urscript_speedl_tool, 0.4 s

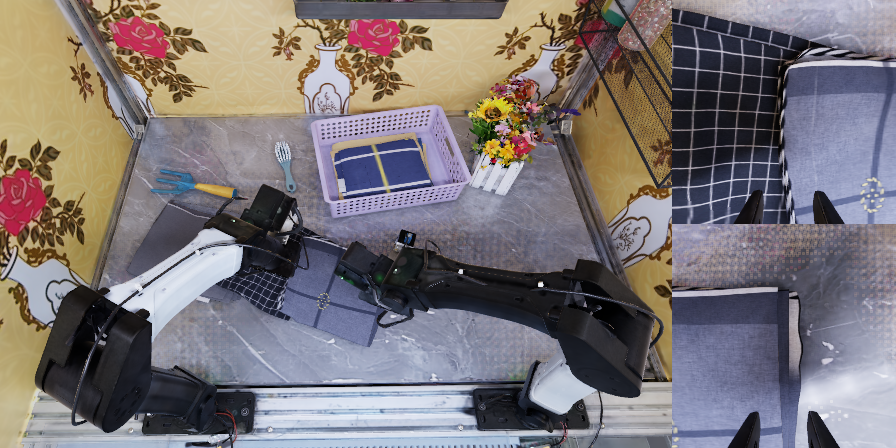R 91 779 302, 2 93 36, 94 10 -32, 31. L -115 762 362, 17 94 29, 95 -8 -30, 32. Camera 839, -1 86 51, 100 1 0

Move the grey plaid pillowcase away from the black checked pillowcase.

speedl(in_tool([0.000, 0.000, 0.001, 0.00, 0.00, 0.00]), a=5) # right
rq_move(166) # right
speedl(in_tool([0.000, 0.000, 0.001, 0.00, -0.01, 0.00]), a=5) # left
rq_move(165) # left
